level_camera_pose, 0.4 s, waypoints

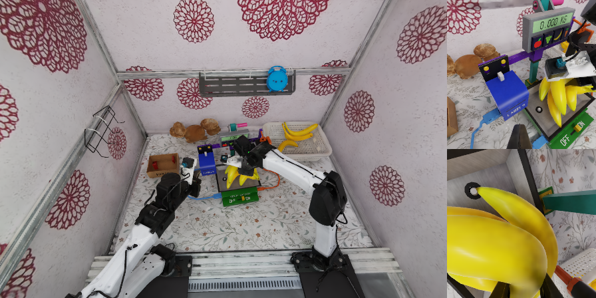R 83 724 498, -11 90 43, 21 -40 89, 28. L -112 620 397, 39 34 86, 91 0 -41, 0. Camera 881, -1 77 64, 100 2 0
R521681375489590543521460589028 L472655349539534586591500459000

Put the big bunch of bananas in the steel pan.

R519678377486587548524456587000 L472655349537534586592500460000
